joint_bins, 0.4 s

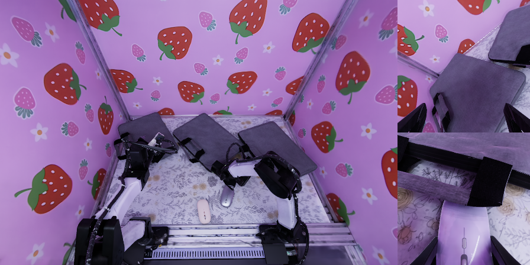R joints 45 115 60 -43 49 99, 297 -186 15, 46 -60 -65, -77 -63 4, 58. L joints -2 64 33 10 -2 40, 373 295 203, 93 -1 -36, -24 -77 -60, 92. Camera -123 63 879, 64 0 -77, -1 -100 -1

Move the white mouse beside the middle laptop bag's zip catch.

145 119 151 79 123 152 141 128 128 128 128 128 128 254
